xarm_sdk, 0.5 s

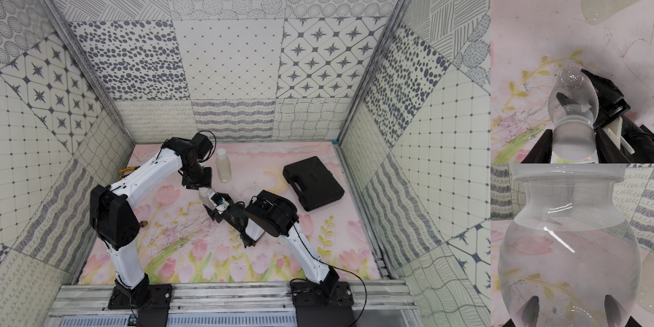R 350 94 55, 67 74 -7, 74 -66 15, 62. L 341 107 169, 11 -11 -99, 1 -99 11, 40. Camera -129 -58 879, 63 0 -77, -1 -100 -1
right.set_servo_cartesian([349.9, 93.8, 55.2, 115.3, -80.6, 112.6])
right.set_gripper_position(612)
left.set_servo_cartesian([341.1, 106.8, 168.7, 173.7, -6.3, 1.4])
left.set_gripper_position(399)

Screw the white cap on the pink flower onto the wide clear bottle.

right.set_servo_cartesian([350.7, 93.9, 57.9, 111.4, -81.2, 116.4])
right.set_gripper_position(555)
left.set_servo_cartesian([336.9, 108.9, 166.7, 183.6, -8.3, -66.0])
left.set_gripper_position(374)
